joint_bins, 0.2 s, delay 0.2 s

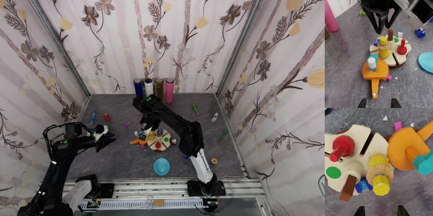R joints 46 123 125 -89 1 -111, 290 -2 169, 5 2 -100, 38 92 4, 33. L joints 13 53 42 -48 65 60, 213 196 211, 40 -83 -39, -91 -40 -7, 25. Camera -141 -59 877, 64 -1 -77, -2 -100 0

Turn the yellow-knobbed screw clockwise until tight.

128 131 129 129 128 128 85 128 128 128 128 128 128 65
